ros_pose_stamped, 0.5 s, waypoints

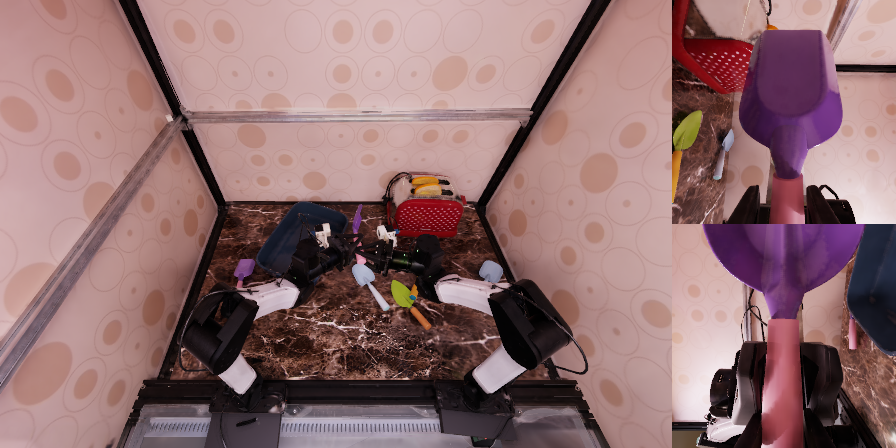R 321 1 246, 22 98 -1, 0 -1 -100, 23. L 365 1 245, 59 -81 -3, 3 -2 100, 28. Camera -120 67 905, 64 0 -77, 0 -100 0
right_pose: {position: {x: 0.3211, y: 0.0013, z: 0.2463}, orientation: {x: -0.705, y: 0.078, z: -0.078, w: 0.701}}
right_gripper: {position: 0.0229}
left_pose: {position: {x: 0.3651, y: 0.0013, z: 0.2451}, orientation: {x: 0.682, y: 0.226, z: 0.210, w: 0.663}}
left_gripper: {position: 0.0282}

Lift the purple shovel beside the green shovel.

right_pose: {position: {x: 0.3194, y: 0.0013, z: 0.2439}, orientation: {x: -0.706, y: 0.082, z: -0.071, w: 0.700}}
right_gripper: {position: 0.0541}
left_pose: {position: {x: 0.3670, y: 0.0025, z: 0.2434}, orientation: {x: 0.683, y: 0.225, z: 0.219, w: 0.659}}
left_gripper: {position: 0.0000}
